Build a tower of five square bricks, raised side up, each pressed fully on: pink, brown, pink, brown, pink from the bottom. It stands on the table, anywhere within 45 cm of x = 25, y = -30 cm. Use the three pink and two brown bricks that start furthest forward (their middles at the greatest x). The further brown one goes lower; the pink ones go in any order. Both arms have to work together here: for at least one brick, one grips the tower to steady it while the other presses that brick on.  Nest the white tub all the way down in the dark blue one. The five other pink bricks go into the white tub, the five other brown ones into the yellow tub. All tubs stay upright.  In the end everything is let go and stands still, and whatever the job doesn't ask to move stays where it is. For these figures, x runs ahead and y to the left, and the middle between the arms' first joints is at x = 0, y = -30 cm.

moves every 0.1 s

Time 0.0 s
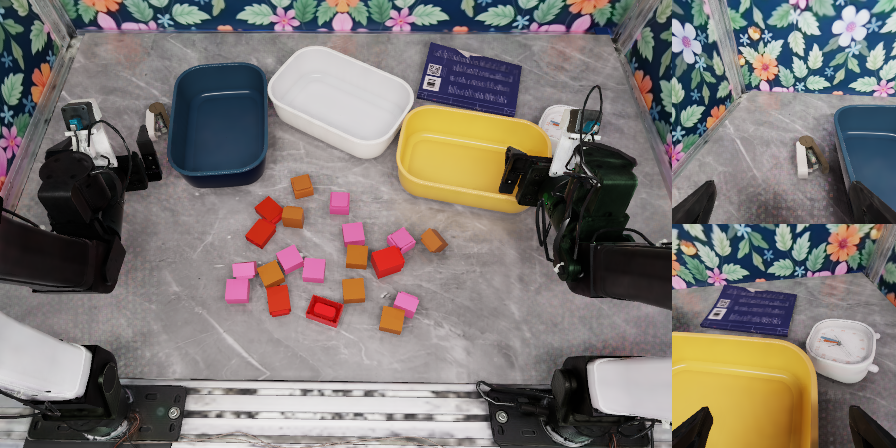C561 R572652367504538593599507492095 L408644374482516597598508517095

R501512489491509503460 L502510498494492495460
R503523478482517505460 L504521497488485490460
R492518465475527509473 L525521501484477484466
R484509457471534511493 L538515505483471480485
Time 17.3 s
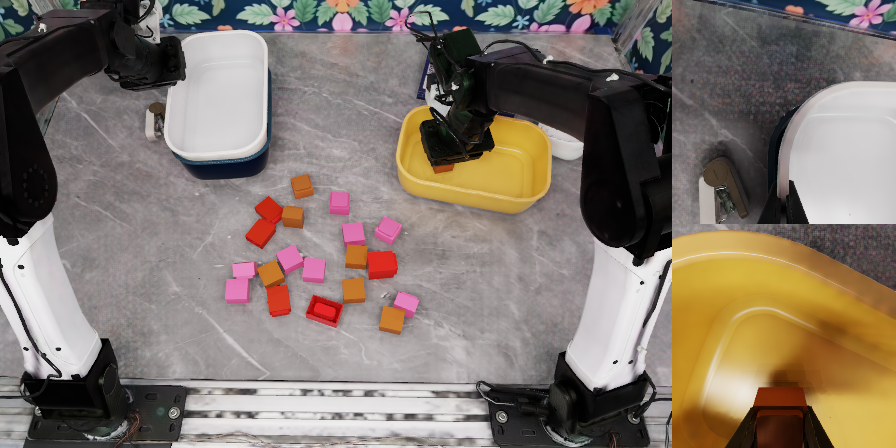C561 R538670376495597522598500520031 L426651410513581558599483502006

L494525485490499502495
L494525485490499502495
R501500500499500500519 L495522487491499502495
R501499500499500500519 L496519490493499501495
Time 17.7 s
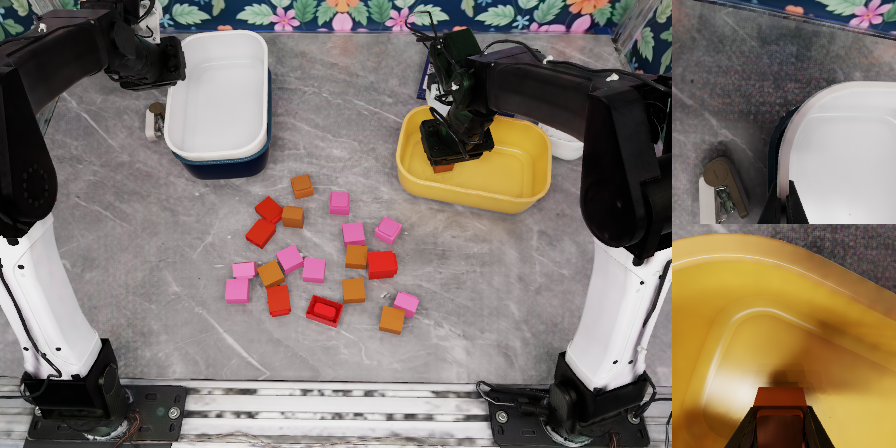C561 R538670376495597522598500519040 L426651410513581558599483502006

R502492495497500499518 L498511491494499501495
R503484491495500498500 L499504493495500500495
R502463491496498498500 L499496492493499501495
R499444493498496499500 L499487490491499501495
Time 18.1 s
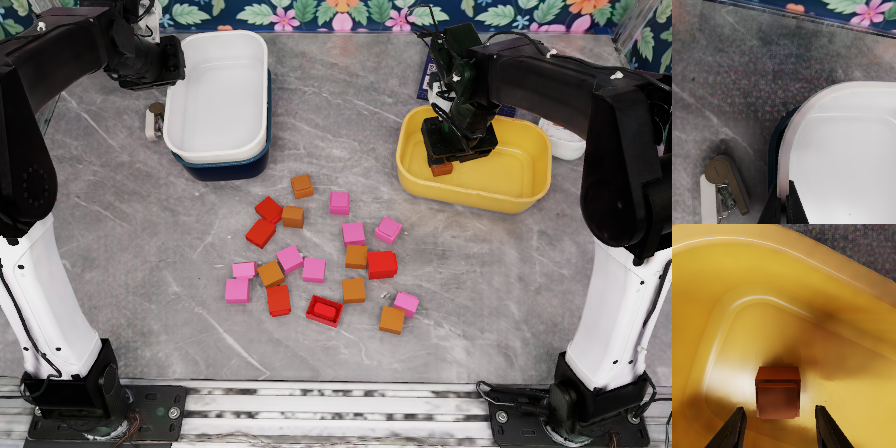C561 R539666375497598518598500519049 L426650409512583555599484503006

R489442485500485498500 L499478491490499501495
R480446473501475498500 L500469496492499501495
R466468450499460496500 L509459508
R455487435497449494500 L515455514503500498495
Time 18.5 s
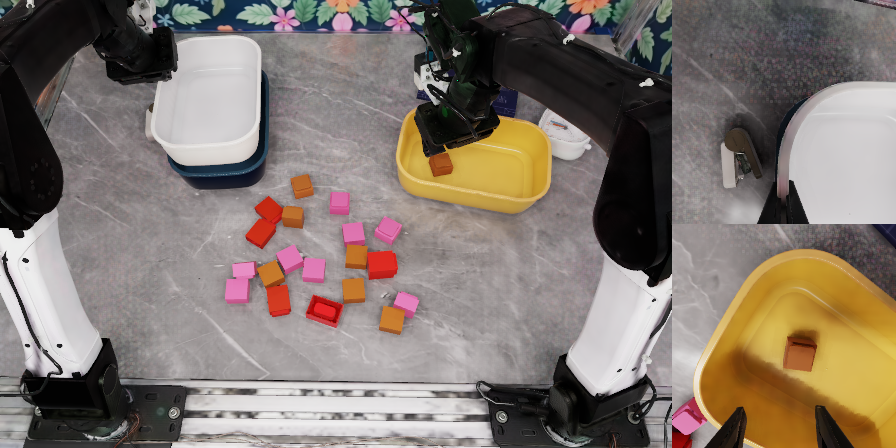C561 R532653368495598519591497541049 L424645406507589544599489508006

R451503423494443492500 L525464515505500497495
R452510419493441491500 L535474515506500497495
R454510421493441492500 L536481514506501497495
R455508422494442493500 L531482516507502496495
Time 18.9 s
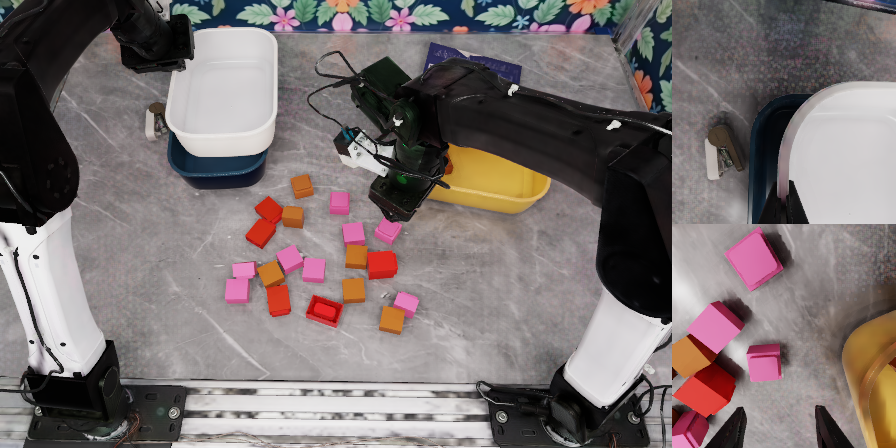C561 R515658344496600507553496585049 L432643406506591542599490506006

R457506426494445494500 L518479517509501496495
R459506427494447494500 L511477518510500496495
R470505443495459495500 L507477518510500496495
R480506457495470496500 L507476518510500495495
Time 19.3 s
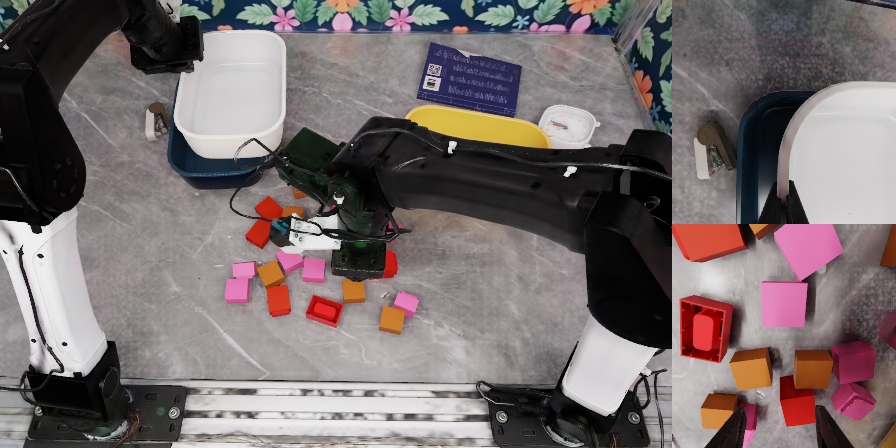C561 R500660323498600503505497600049 L434643405506591541599491506006

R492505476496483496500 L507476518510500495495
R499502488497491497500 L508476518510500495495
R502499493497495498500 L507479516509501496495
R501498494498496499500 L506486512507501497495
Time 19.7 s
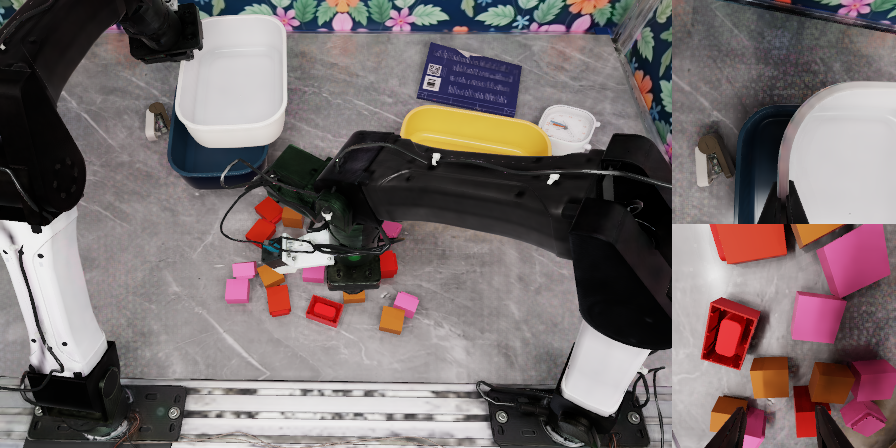C561 R499662321500600501497499600049 L435639409507588547599488506006

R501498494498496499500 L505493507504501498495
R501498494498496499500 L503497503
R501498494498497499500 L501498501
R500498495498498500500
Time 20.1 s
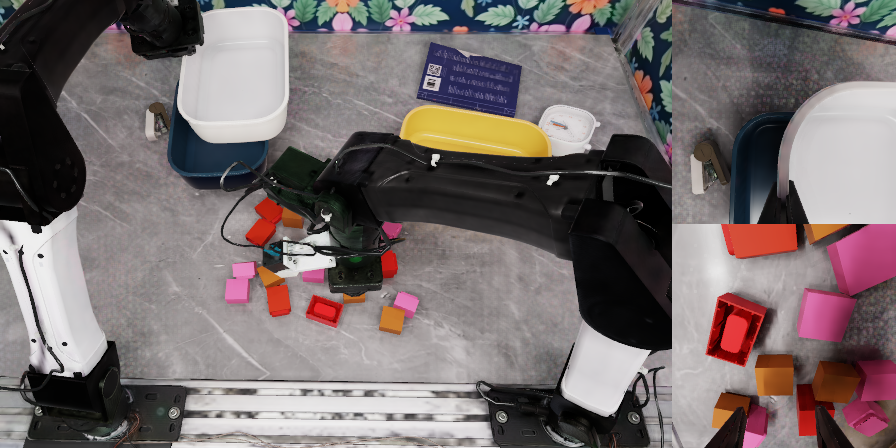C561 R499662319501600500495500600049 L436638410509587549599487505006

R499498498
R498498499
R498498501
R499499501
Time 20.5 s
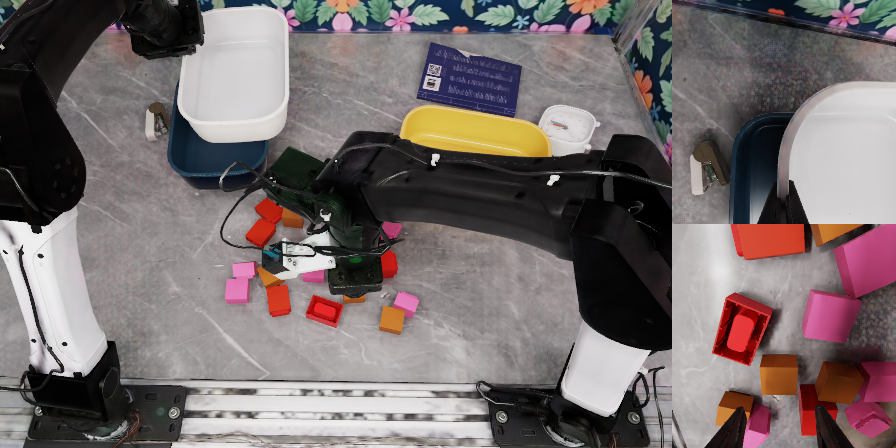C561 R499661319501600499494501600049 L436638410509587549599486505006

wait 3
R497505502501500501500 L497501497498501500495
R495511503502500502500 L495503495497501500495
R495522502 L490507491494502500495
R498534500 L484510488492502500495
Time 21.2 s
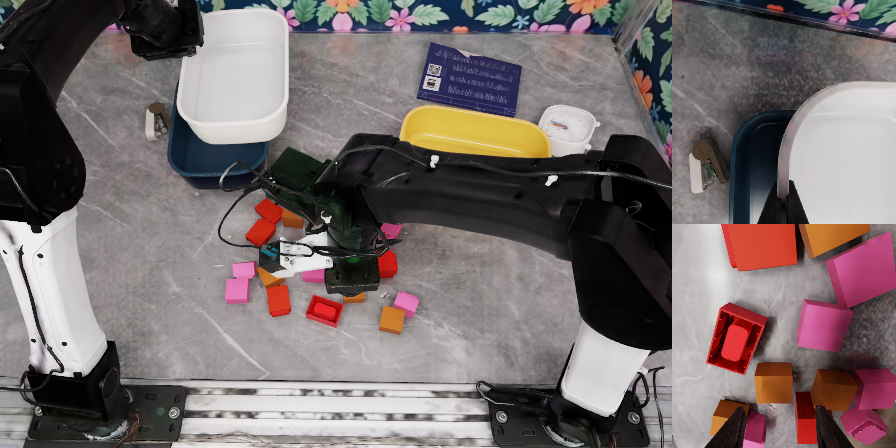C561 R498663320498600500494500600049 L435638409510587547599486505006

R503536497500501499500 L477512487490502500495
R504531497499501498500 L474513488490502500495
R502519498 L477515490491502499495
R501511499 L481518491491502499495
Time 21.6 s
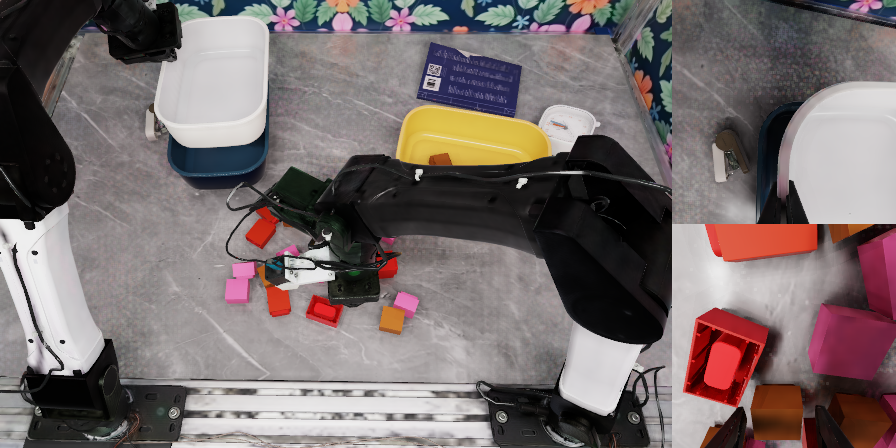C561 R498671319500600499494501600049 L427639407510590543599486506006

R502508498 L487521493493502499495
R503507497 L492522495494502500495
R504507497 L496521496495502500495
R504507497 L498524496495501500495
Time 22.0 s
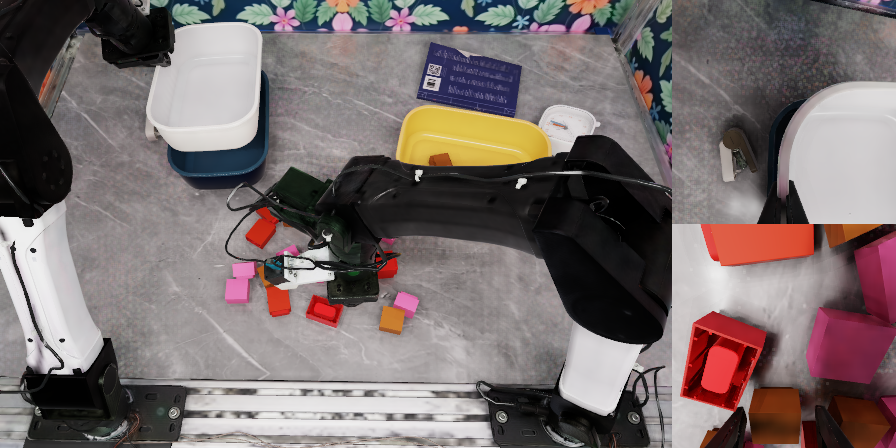C561 R498671319499600500494500600049 L425641407510591541599486506006

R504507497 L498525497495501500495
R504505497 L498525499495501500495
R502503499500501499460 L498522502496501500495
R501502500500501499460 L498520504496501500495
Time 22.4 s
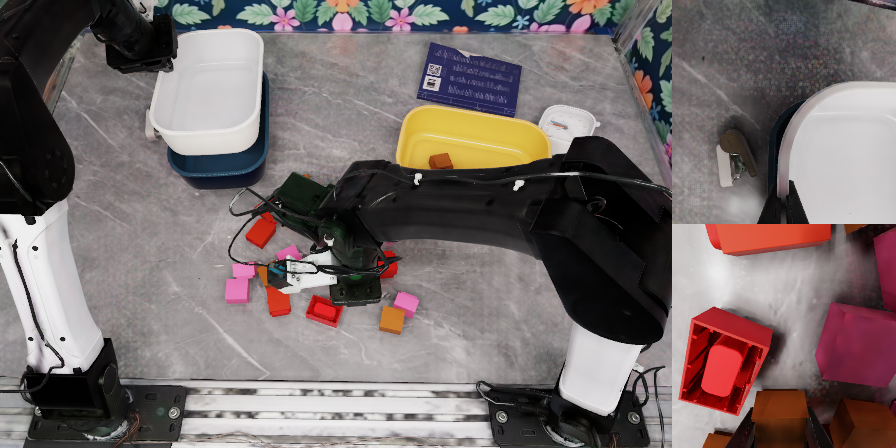C561 R499672318500600499494501600031 L425645407510591539599486506006

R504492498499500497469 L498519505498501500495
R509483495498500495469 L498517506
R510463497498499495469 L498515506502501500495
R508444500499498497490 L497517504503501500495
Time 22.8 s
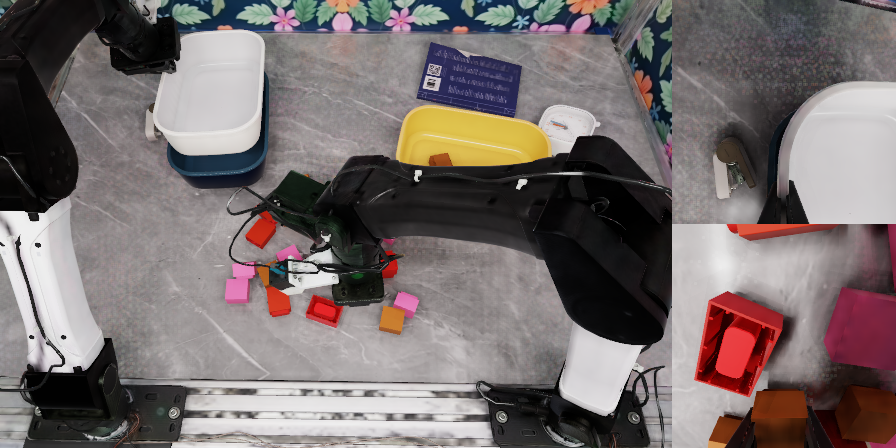C561 R501669317504600497494504600031 L425648410511590541599485505006

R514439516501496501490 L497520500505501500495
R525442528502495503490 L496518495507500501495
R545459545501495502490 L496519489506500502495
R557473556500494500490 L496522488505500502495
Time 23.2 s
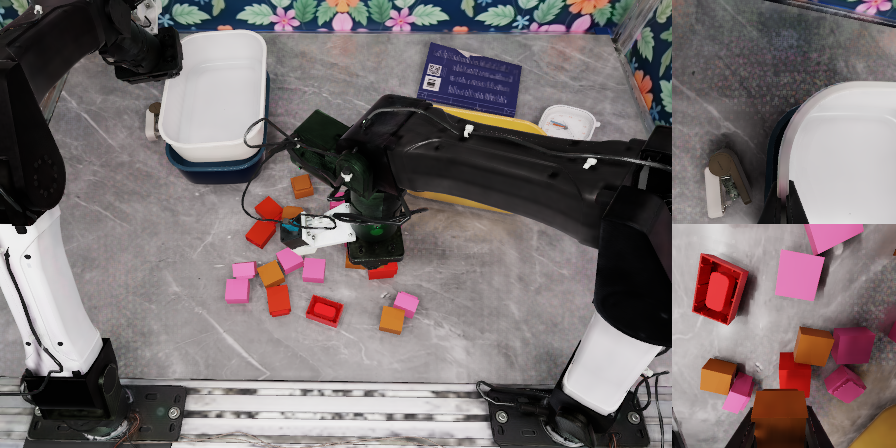C561 R508655328501600498494502600031 L426649410513585551598483503006

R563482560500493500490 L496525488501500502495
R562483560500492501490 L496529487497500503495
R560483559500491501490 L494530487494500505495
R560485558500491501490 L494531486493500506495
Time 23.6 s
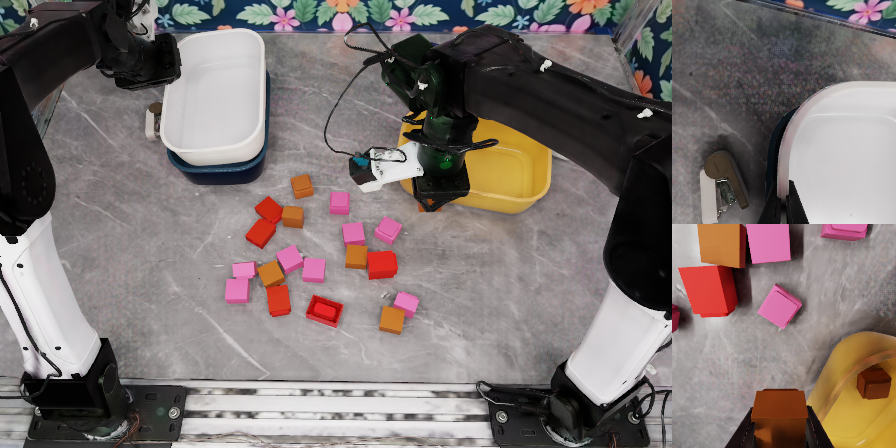C561 R529651348501600499497501600031 L425650409516582555598479503006

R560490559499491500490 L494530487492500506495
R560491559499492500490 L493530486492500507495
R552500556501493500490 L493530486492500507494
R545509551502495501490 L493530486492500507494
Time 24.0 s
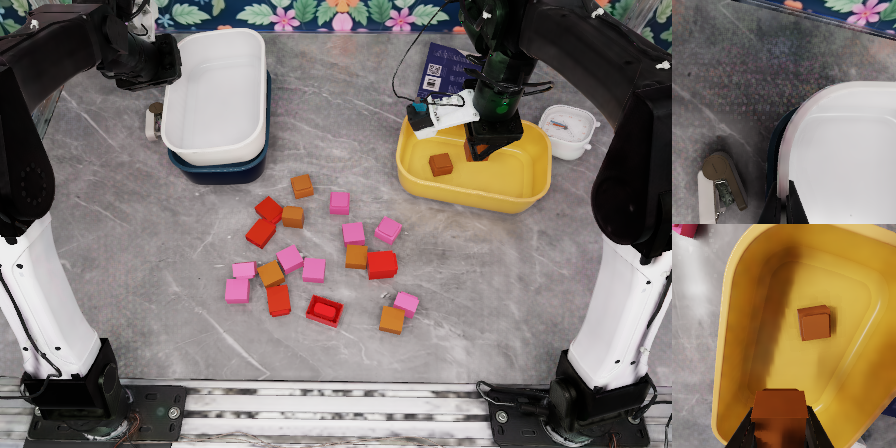C561 R549651369500600500497500600031 L426650409516582555598479503006

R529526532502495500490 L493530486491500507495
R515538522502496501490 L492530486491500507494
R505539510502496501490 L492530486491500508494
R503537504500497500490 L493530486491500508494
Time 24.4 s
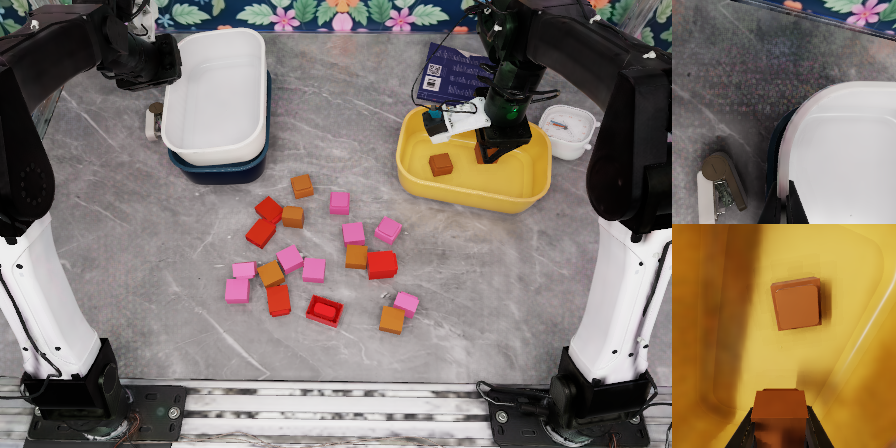C561 R555663374500600499496501600031 L426650409516582555598478503006

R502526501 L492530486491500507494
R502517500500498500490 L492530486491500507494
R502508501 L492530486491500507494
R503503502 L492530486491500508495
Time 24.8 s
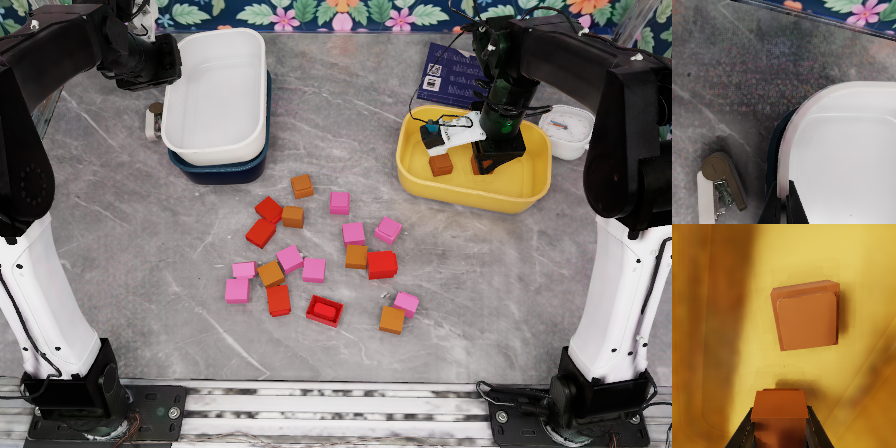C561 R555668374500600499496501600031 L426650409516582555598478503006

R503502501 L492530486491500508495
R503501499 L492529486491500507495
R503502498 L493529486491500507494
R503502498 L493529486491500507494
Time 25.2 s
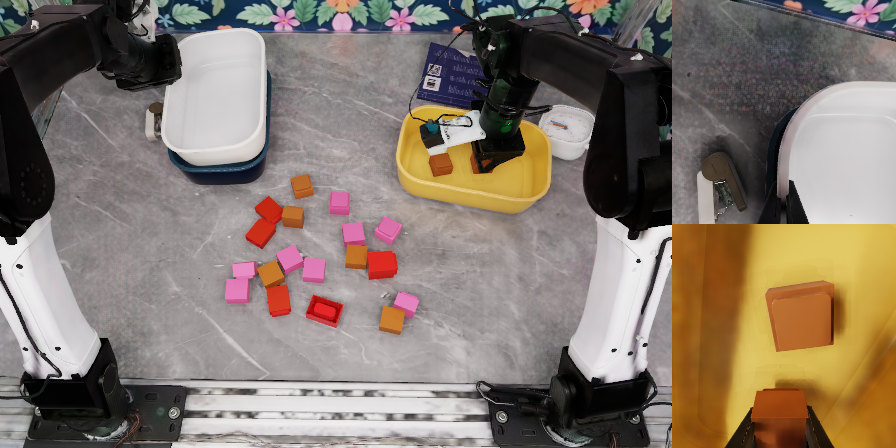C561 R555668374500600500495500600031 L426650409516582555598478503006

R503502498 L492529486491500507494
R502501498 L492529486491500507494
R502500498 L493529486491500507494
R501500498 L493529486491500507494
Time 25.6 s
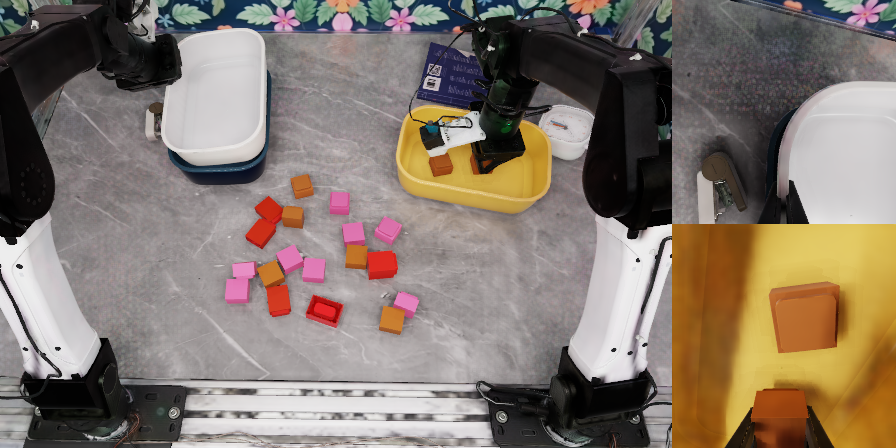C561 R555669374500600500493500600031 L426650409516582555598478503006

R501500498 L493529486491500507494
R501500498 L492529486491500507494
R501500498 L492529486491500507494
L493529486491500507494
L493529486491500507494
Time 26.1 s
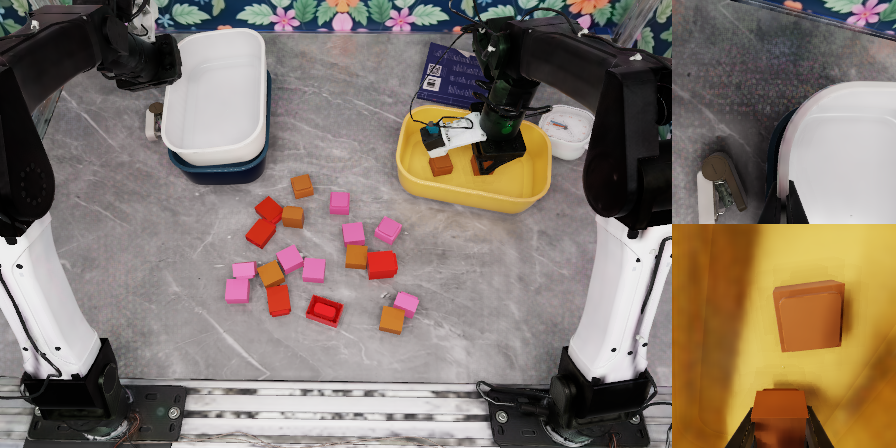C561 R555669373500600499494501600031 L426650409516582555598478503006

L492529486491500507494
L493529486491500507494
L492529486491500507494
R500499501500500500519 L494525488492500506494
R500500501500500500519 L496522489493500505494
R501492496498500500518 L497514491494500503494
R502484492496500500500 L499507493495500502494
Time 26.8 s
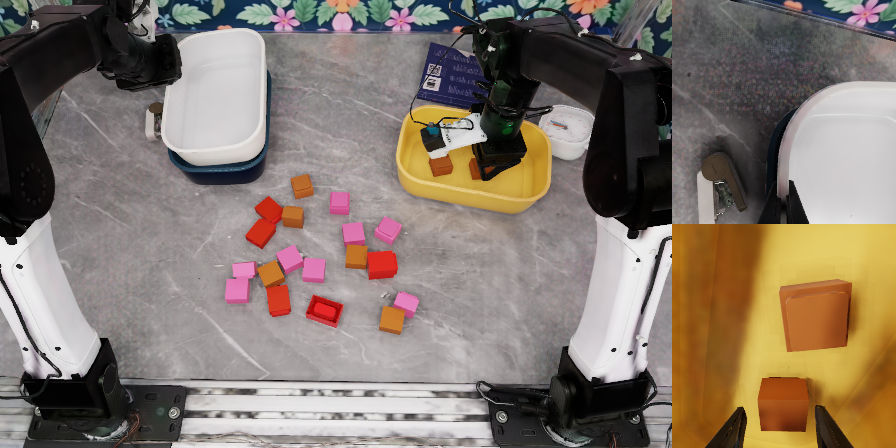C561 R555669372501600497494503600048 L426650409516582555598478503006

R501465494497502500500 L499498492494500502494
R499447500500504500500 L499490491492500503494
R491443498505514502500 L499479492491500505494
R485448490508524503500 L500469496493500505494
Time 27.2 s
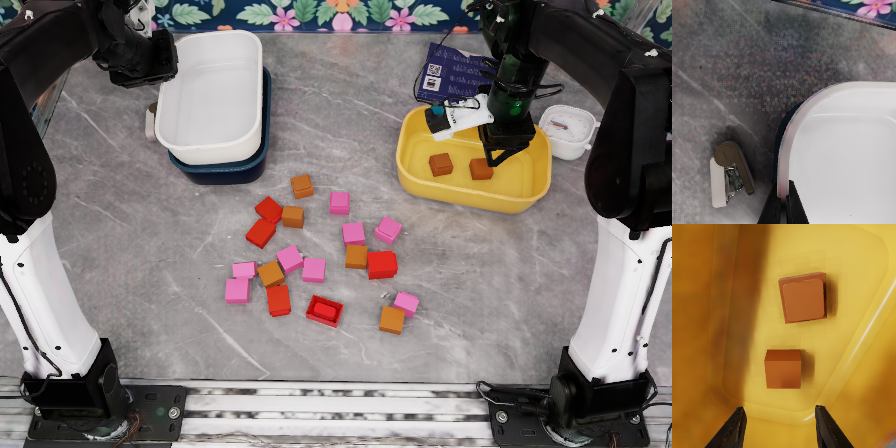C561 R555658372501600497500503600049 L424646408512585551598483505006

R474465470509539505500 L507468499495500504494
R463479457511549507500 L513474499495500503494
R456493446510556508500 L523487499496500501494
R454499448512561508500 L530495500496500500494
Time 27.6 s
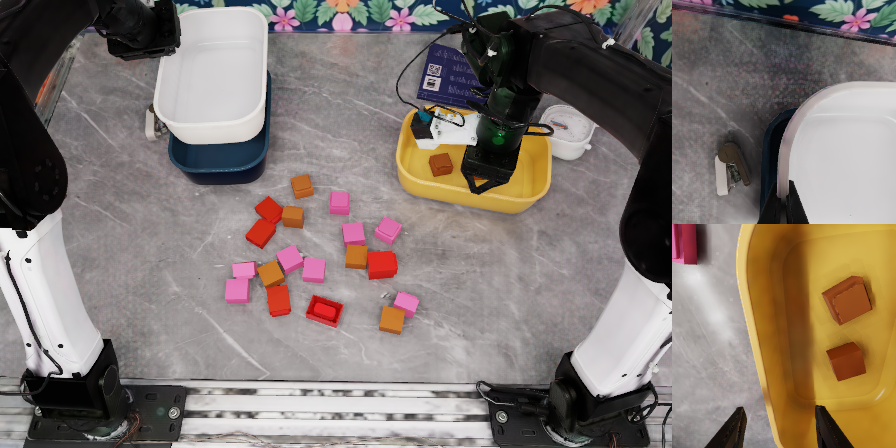C561 R546654354500600500540500592049 L429637409510586550599487503006

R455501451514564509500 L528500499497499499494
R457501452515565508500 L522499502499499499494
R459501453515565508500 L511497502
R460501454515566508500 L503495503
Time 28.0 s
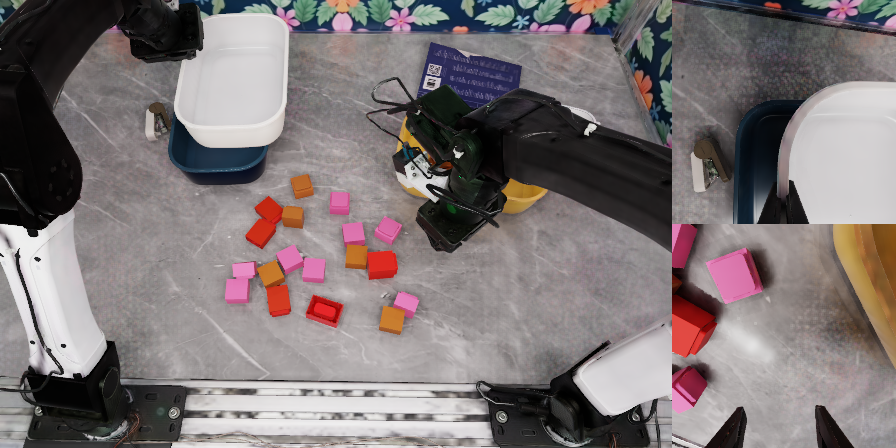C561 R532658331501600507581495559049 L436638408510587548599488502006

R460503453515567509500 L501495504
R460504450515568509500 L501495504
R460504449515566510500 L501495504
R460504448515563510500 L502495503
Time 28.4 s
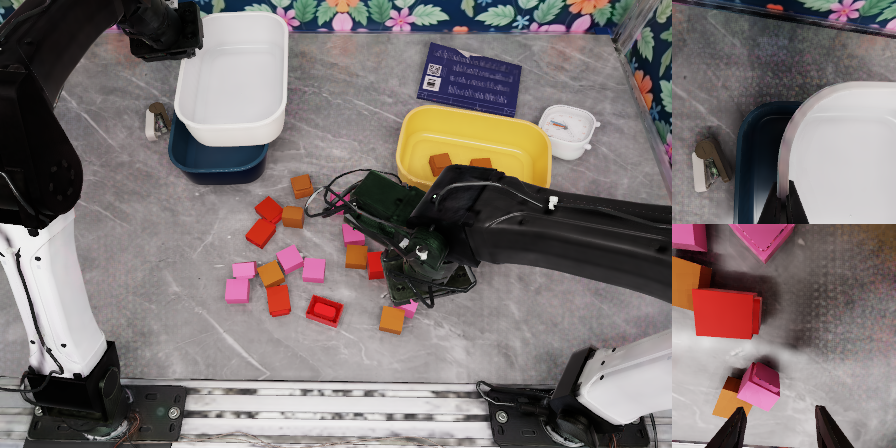C561 R520661313505599514599493514049 L436638409509587549599487503006

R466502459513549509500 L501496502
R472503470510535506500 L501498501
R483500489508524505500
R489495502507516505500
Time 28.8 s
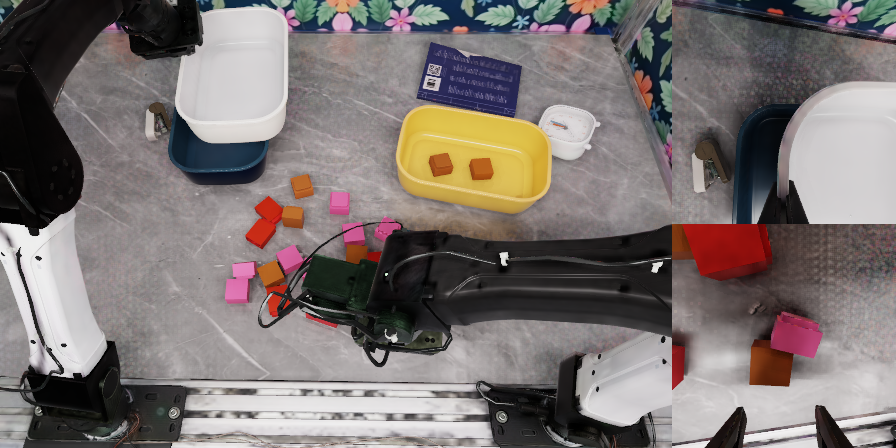C561 R514664301509598517599494485049 L436637409509587549599487504006

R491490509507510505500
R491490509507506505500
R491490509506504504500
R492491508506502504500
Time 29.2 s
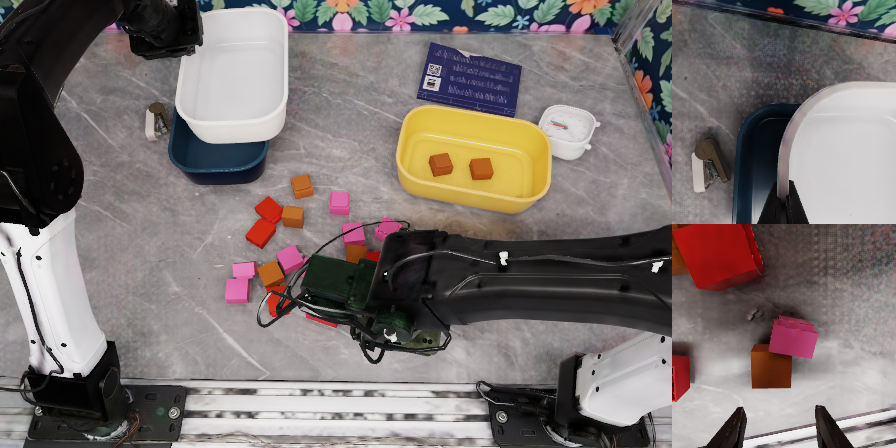C561 R513663302508598519597496478049 L436637409509587549599487505006

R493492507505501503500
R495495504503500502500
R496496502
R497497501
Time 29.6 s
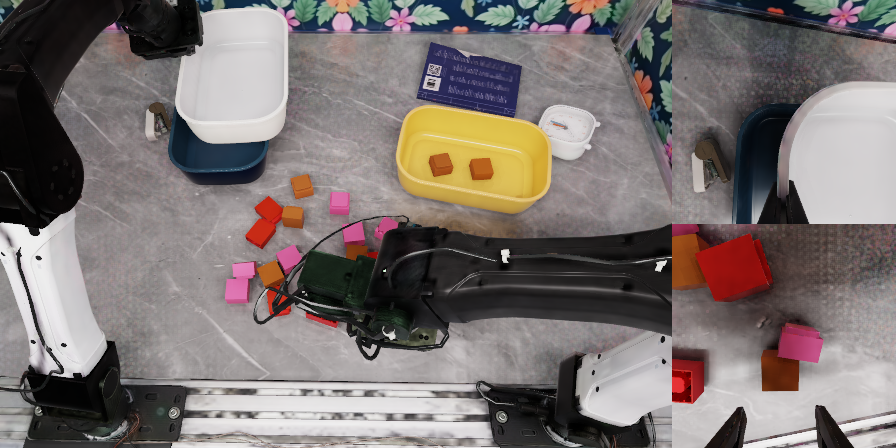C561 R512662304508597522597498477049 L436637409509587549599487505006

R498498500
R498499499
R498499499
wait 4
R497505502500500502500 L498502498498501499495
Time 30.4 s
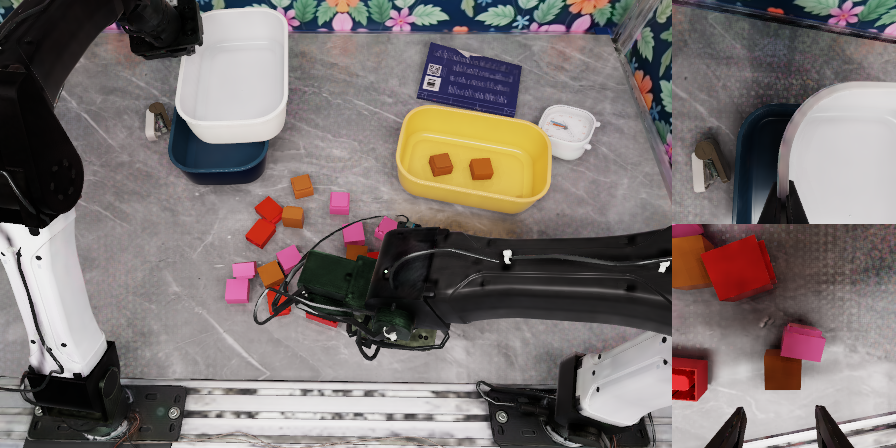C561 R511662304506597523597499477049 L436637409509587549599487504006

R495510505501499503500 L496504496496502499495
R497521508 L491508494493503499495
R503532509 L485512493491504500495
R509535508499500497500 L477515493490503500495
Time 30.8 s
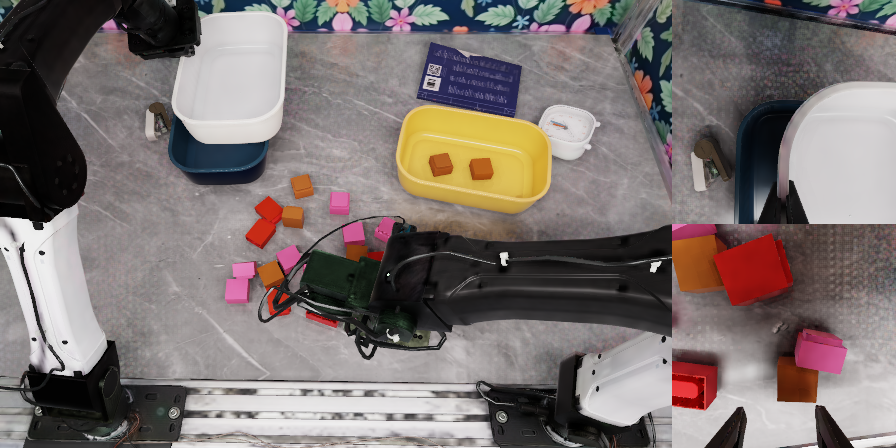C561 R510665305502597524597504478049 L434638409511589545599486503006

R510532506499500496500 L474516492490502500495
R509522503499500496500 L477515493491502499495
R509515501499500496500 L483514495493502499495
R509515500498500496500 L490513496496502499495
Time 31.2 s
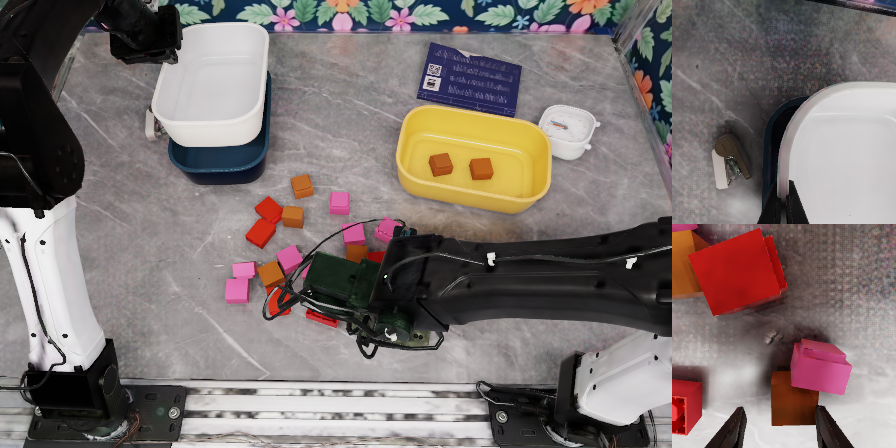C561 R510669306503597524597502478049 L427642409511591539599487504006

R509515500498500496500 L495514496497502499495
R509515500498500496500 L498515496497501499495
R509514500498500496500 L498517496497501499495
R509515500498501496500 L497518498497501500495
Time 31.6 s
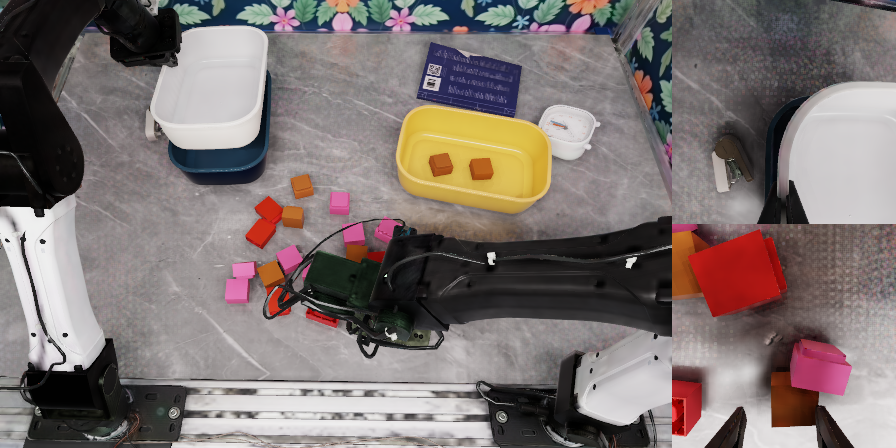C561 R511669306503597524597502478049 L426644409512592538599486503006

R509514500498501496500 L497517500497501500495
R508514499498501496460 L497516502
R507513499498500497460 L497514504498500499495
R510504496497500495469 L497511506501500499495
